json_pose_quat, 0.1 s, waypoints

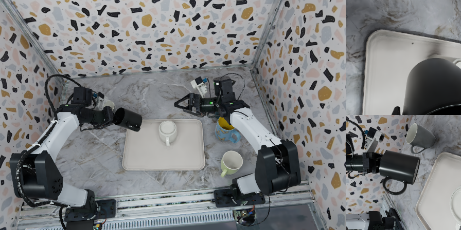R 313 -97 248, 24 91 -33, 30 -40 -87, 95. L 334 185 159, 31 -54 -78, 4 -82 58, 8. Camera -171 -40 943, 54 -2 -84, -8 -100 -2
{"right": {"position": [0.313, -0.097, 0.248], "rotation": [0.546, -0.815, -0.059, -0.188], "gripper": 0.095}, "left": {"position": [0.334, 0.185, 0.159], "rotation": [0.295, 0.942, 0.067, 0.145], "gripper": 0.008}}

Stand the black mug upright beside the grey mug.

{"right": {"position": [0.301, -0.089, 0.190], "rotation": [0.396, -0.895, -0.113, -0.169]}, "left": {"position": [0.317, 0.255, 0.134], "rotation": [0.106, 0.988, -0.017, 0.114], "gripper": 0.000}}
